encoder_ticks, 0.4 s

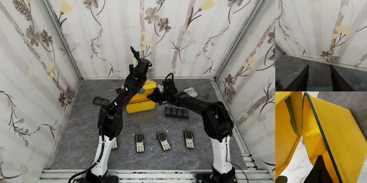R joints 25 123 89 -4 -29 69, 483 18 125, 41 73 -55, -27 -48 -83, 0. L joints -26 134 128 -15 -35 -13, 626 99 283, 94 17 -28, 17 -98 -1, 50. Camera -100 94 904, 63 0 -78, -2 -100 -2
2334,3448,3061,1997,1717,2828,0,1751,3568,3500,1873,1653,1896,50

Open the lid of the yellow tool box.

2335,3447,3060,1996,1713,2829,0,1751,3564,3493,1881,1650,1895,49
